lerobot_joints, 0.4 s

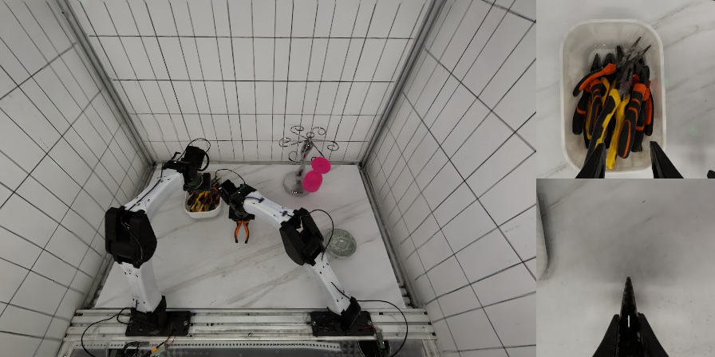R joints 45 135 116 -56 10 45, 386 50 59, 32 7 -95, 0 -100 -7, 17. L joints -13 113 100 -52 -6 -17, 469 216 155, 44 1 -90, 8 -100 3, 38. Camera -116 -55 899, 65 0 -76, 0 -100 0
{"right_j1.pos": 45.3, "right_j2.pos": 135.3, "right_j3.pos": 116.3, "right_j4.pos": -56.0, "right_j5.pos": 10.3, "right_j6.pos": 45.2, "right_grip.pos": 18, "left_j1.pos": -13.4, "left_j2.pos": 112.6, "left_j3.pos": 99.9, "left_j4.pos": -52.3, "left_j5.pos": -6.5, "left_j6.pos": -17.0, "left_grip.pos": 40}

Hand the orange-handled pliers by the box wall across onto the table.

{"right_j1.pos": 45.2, "right_j2.pos": 136.5, "right_j3.pos": 111.8, "right_j4.pos": -54.6, "right_j5.pos": 12.5, "right_j6.pos": 45.1, "right_grip.pos": 0, "left_j1.pos": -13.3, "left_j2.pos": 112.8, "left_j3.pos": 99.9, "left_j4.pos": -54.3, "left_j5.pos": -7.4, "left_j6.pos": -17.1, "left_grip.pos": 39}
